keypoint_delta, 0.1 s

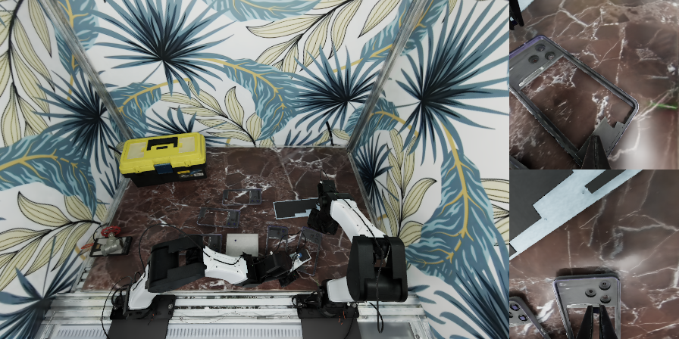R 246 820 363, 1 100 10, 90 4 -42, 6. L 158 860 236, 74 61 28, 35 0 -94, 0. Camera 878, 0 78 62, 100 0 0

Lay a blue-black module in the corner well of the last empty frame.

R508521506502501475495500482 L499503499496504500496503500
